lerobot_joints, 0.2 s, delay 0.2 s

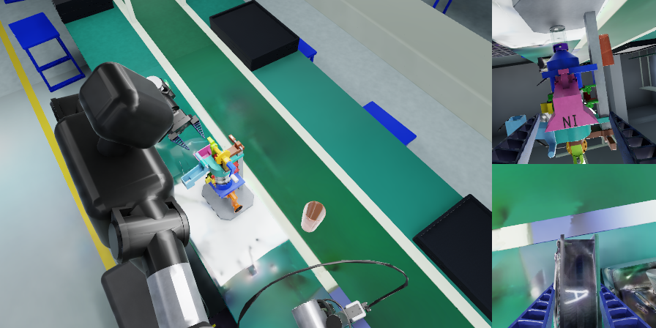R joints 17 -83 -1 -88 -87 38 -90, 316 -593 148, 48 -9 -87, -18 -98 0, 43. L joints 1 40 9 -84 113 89 18, 276 208 191, 17 -92 -35, 98 12 14, 75. Camera 26 -536 1228, 29 45 -84, 83 -55 0
{"right_j1.pos": 17.4, "right_j2.pos": -82.8, "right_j3.pos": -0.9, "right_j4.pos": -87.6, "right_j5.pos": -86.6, "right_j6.pos": 37.7, "right_j7.pos": -90.5, "right_grip.pos": 42, "left_j1.pos": 1.4, "left_j2.pos": 39.9, "left_j3.pos": 9.4, "left_j4.pos": -84.2, "left_j5.pos": 113.3, "left_j6.pos": 88.6, "left_j7.pos": 17.8, "left_grip.pos": 73}

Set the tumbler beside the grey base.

{"right_j1.pos": 24.3, "right_j2.pos": -86.4, "right_j3.pos": -3.8, "right_j4.pos": -100.9, "right_j5.pos": -75.9, "right_j6.pos": 35.1, "right_j7.pos": -74.4, "right_grip.pos": 23, "left_j1.pos": 6.8, "left_j2.pos": 40.5, "left_j3.pos": 13.3, "left_j4.pos": -90.5, "left_j5.pos": 110.2, "left_j6.pos": 84.0, "left_j7.pos": 21.2, "left_grip.pos": 73}
